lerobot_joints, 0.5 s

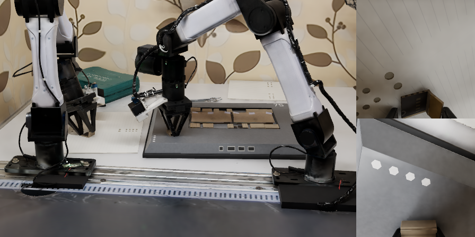R joints 62 118 88 -60 1 -54, 180 37 47, 1 0 -100, 90 44 1, 26. L joints 8 96 50 -56 19 30, 219 283 22, -15 -34 -93, -31 -88 37, 39. Camera -973 -93 534, 93 10 -37, 10 -99 0
{"right_j1.pos": 62.3, "right_j2.pos": 117.8, "right_j3.pos": 87.6, "right_j4.pos": -59.6, "right_j5.pos": 1.1, "right_j6.pos": -53.8, "right_grip.pos": 27, "left_j1.pos": 7.5, "left_j2.pos": 95.9, "left_j3.pos": 49.8, "left_j4.pos": -56.2, "left_j5.pos": 18.7, "left_j6.pos": 29.6, "left_grip.pos": 42}

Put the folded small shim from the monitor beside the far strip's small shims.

{"right_j1.pos": 59.6, "right_j2.pos": 115.1, "right_j3.pos": 91.1, "right_j4.pos": -65.9, "right_j5.pos": 1.3, "right_j6.pos": -54.7, "right_grip.pos": 25, "left_j1.pos": 9.1, "left_j2.pos": 97.7, "left_j3.pos": 50.6, "left_j4.pos": -55.3, "left_j5.pos": 19.2, "left_j6.pos": 31.8, "left_grip.pos": 11}
